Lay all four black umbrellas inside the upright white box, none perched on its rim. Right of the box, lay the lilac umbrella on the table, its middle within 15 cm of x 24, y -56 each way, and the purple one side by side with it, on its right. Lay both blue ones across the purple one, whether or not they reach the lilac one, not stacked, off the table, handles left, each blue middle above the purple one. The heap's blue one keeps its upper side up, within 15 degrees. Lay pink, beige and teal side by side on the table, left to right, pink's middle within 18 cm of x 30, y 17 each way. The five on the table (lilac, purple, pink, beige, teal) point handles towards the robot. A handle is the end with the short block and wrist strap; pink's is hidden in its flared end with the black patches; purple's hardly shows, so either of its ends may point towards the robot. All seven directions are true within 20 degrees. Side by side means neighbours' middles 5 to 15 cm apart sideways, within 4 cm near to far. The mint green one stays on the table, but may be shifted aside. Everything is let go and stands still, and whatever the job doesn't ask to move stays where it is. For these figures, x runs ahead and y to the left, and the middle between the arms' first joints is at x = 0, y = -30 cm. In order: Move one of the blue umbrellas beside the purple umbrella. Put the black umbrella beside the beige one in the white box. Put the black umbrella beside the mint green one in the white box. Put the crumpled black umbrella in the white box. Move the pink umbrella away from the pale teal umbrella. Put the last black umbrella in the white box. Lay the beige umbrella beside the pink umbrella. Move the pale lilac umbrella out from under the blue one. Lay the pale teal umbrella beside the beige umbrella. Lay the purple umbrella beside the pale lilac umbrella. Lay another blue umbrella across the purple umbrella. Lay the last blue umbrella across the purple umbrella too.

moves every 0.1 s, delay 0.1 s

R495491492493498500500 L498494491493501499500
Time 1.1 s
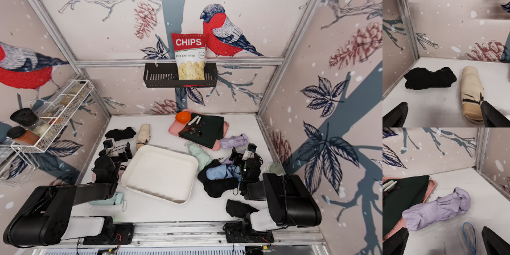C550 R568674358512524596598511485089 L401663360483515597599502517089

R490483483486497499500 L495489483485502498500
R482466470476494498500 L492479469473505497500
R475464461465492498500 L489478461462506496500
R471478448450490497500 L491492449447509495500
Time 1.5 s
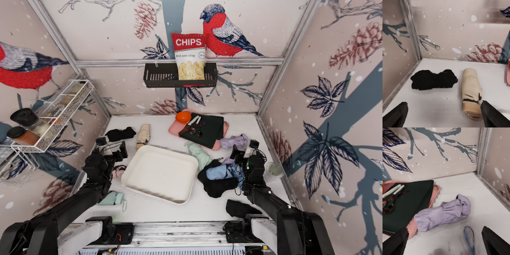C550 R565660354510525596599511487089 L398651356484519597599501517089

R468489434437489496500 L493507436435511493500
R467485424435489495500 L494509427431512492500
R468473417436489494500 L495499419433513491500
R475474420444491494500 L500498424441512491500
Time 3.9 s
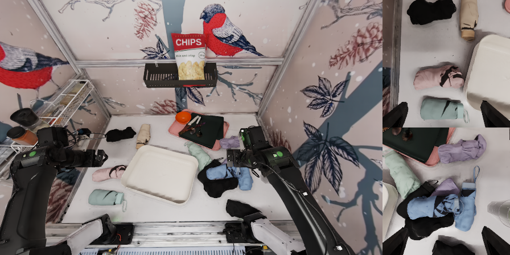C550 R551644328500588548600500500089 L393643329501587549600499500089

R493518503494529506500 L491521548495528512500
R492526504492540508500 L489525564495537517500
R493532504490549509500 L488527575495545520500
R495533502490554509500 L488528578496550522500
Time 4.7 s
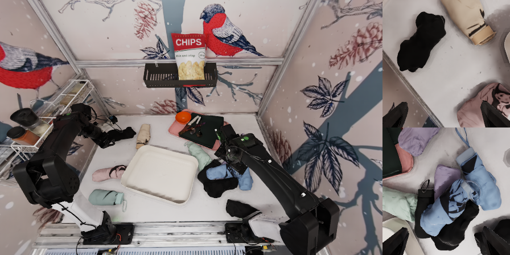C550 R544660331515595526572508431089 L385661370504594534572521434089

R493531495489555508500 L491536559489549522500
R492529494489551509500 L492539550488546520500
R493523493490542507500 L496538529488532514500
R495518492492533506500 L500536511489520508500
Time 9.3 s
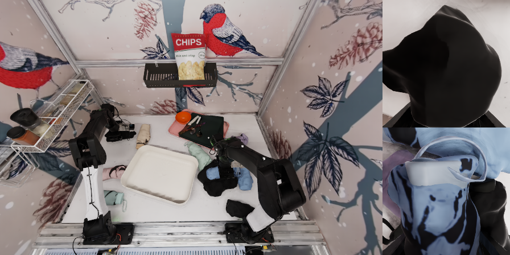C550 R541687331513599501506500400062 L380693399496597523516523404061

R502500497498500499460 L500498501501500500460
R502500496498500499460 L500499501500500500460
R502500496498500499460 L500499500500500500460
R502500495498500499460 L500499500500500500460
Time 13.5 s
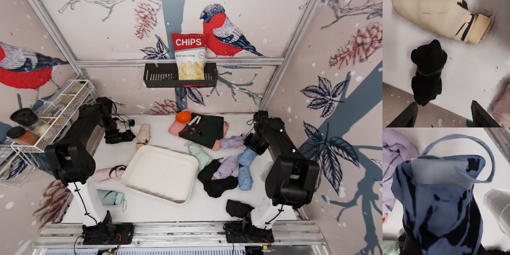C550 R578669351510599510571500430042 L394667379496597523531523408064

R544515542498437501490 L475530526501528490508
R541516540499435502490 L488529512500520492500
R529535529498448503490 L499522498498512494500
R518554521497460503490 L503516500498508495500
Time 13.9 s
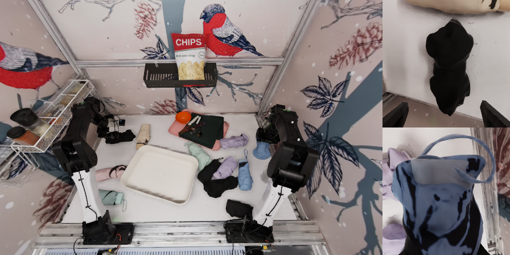C550 R599671366505599514598498481042 L379673391508596526509526404088

R504564509496475504490 L504515500498505496500
R498564507498485504490 L503515500498504496500
R495551505500491504490 L502514501498503496500
R496539506501495503490 L501514501498502496500
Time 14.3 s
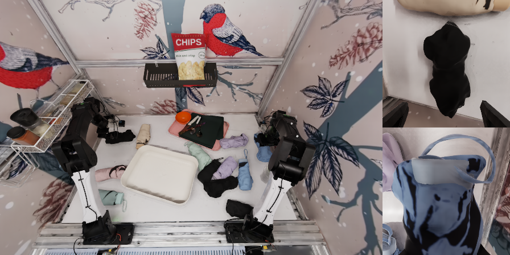C550 R603685368500599510600499505042 L379674391510596526505526403088

R497531508502497502508 L502513501498501497500
R496529506501498503500 L501508501
R495528503500499503500
R495525501499499504500 L499497501
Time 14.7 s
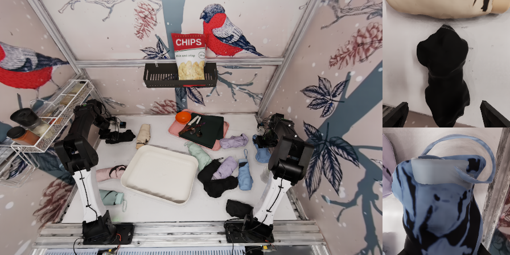C550 R603689369501599513600498508044 L380678391513596523504523403088

R494522500498499504500 L499497501
R494520500498499504500 L499497501
R494520499498499504500 L499498501
R494520499498499504500 L499498500
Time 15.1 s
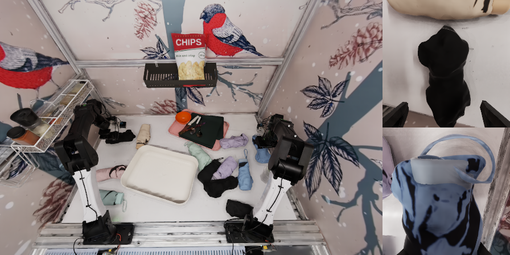C550 R603690370501599514600498508045 L381678391513596524504523403088

R495518499498500504500
R496512498498500503500
R498504500
hold
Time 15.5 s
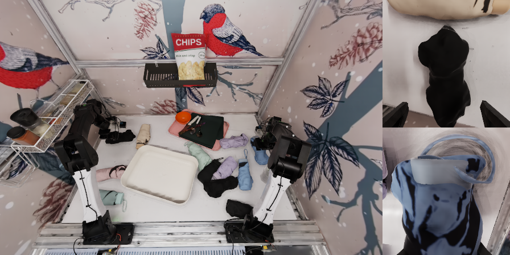C550 R602695369498599511600501509045 L381678391513596524504524403088

hold
R499499500500500500527
R499499500500500500527
R500499499500500500518
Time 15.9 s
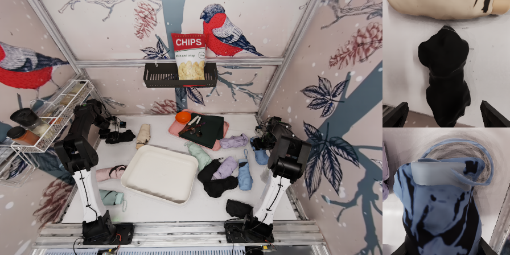C550 R602695370497599512600502509062 L381678391513596524504524403088

hold
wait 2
R500486499
R500472499
R498448498
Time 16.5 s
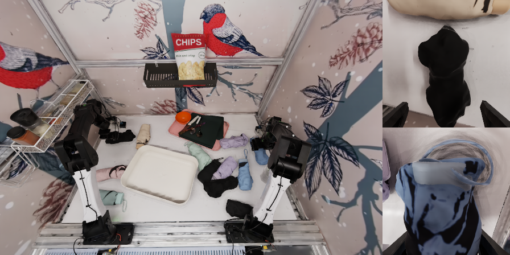C550 R602695369497599512600502509071 L381678391513596524504524403088

R495428498
R472432486498508500500
R450445473494516501500
R430468461490522503500
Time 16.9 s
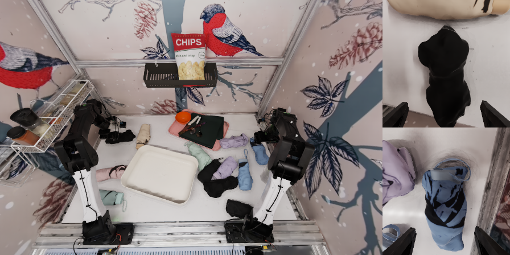C550 R599678371498599514600502506071 L381678391513596524504524403088

R424487455487526504500
R428498455487529503500
R433498459488531501500
R434495462490533500500
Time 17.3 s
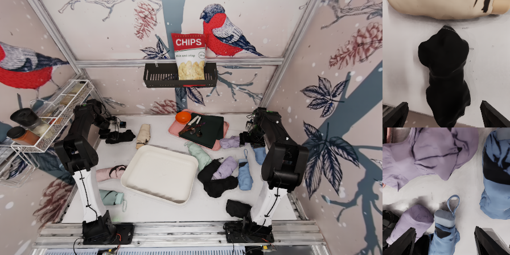C550 R573674359494600503599507488071 L381678391513596524504524403088

R434493463491533500500
R434493462491534500496
R434494462491534500500
R433495462490534501500
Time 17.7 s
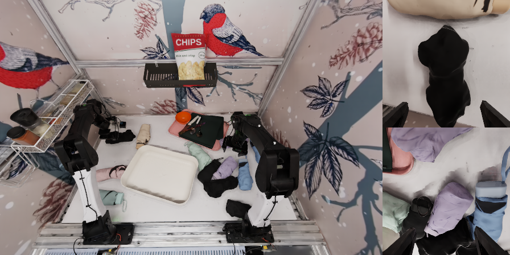C550 R549673349493600496593505464069 L381678391513596524504523403088

R433495462490534501500
R440503466490533501500
R448511468491531501500
R469518479494524500500
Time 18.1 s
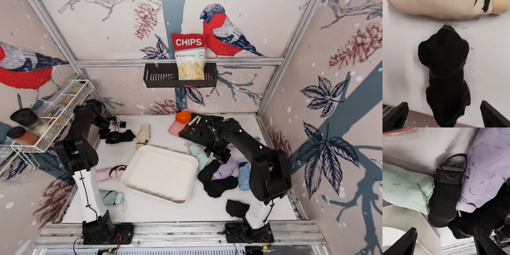C550 R526674338489599489581502442068 L381678391513596524504524403088

R485522490498517500500
R496514500501511500500
R500506504502506499500
R501499505502504499500
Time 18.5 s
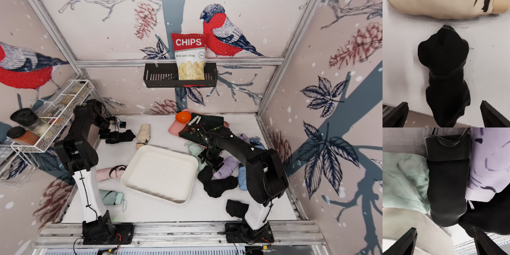C550 R519681333487598485572499431068 L381678391513596524504523403088

R502498503501502499500
R503498502
R502498502
R502498501
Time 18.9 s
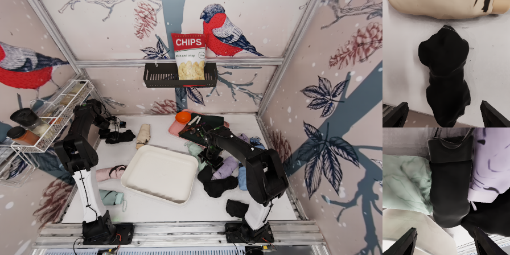C550 R519681334486598487571500430068 L381677391513596524504524403088

R502498501
R501498501
R501498501
R501498501
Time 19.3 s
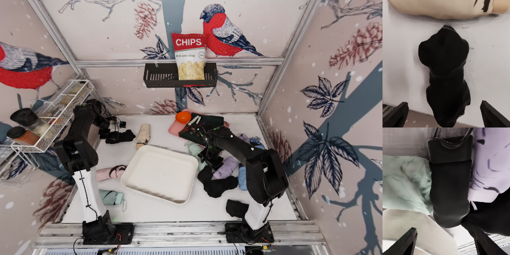C550 R519681334486598487570501429068 L381677391513596524504524403088

hold
R502500499
R502501499
hold
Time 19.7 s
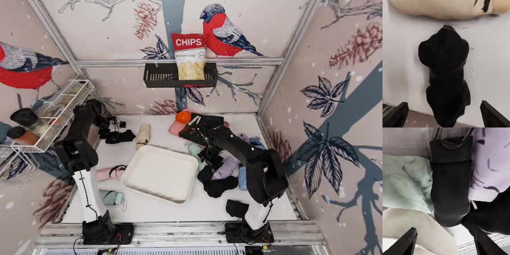C550 R519680334486598487570501429068 L381677391513596524504524403088

hold
R503505494504499502500 L500509502499500500483
R504510488507497505500 L501518503498500500483
R503517489507497505500 L501526504498500500490
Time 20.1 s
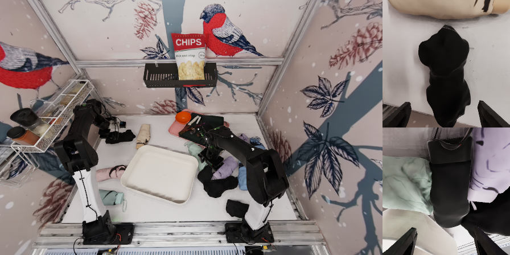C550 R520681333486598487570501429068 L380678391513596524504524403077

R497520497506498505500 L501534505496500500500
R491525506506498504500 L502538506496500499500
R490529506504498504500 L503541508496500499500
R491530504502498503500 L504545507495500499500
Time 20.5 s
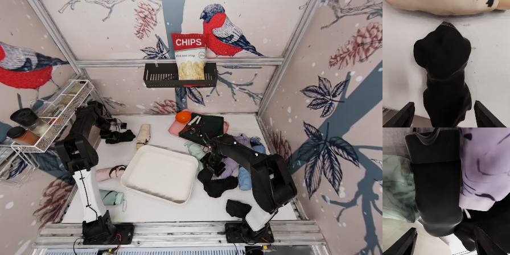C550 R521686330484598491571505429068 L380682392512596524505523403072

R492530503 L504547505494500499500
R492522501 L504539502494500499500
R493515500 L504531500495500499500
R493509500 L505525500496500499500
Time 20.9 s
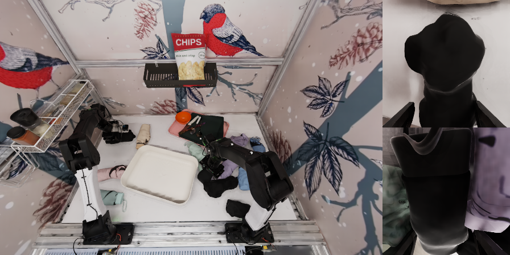C550 R521692331484598492571506430068 L379688394512597523506522403072

R493508499 L505522499496501499500
R494508499 L505521499496501499500
R494508499 L505520499496501499500
R495507499 L505519499496501499500
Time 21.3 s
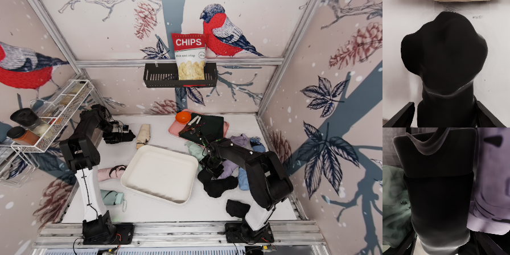C550 R520693331484598493571507430068 L379690394512597522507522403072

R497505499 L504514499497501499500
R498503500 L503505500
L501498502
L500495502
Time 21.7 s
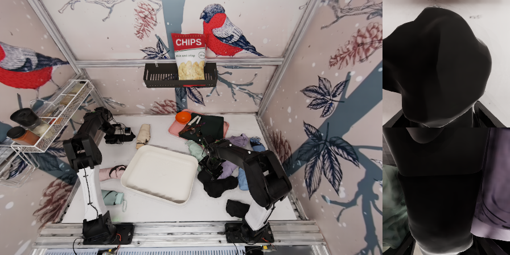C550 R519695330482598492571507430068 L380695393513597518506518402072

L500495502
L500497501
hold
hold
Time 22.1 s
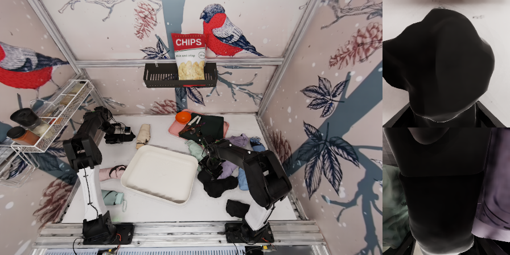C550 R519695331482598492571507430068 L380694394513597520506519402072

hold
hold
R500500500500500500460 L500500499500500500460
R500500500500500500460 L500500499500500500460
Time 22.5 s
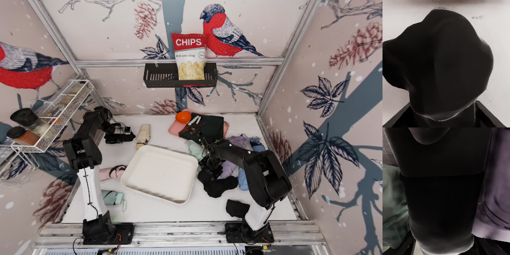C550 R519695331482598492571508430059 L380694394513597520506519402063

R501500499500500500460 L500500499500500500460
R501500499500500499460 L500500499500500500460
R501499499500500499460 L500500499500500500460
R501499499500500499460 L500500499500500500460
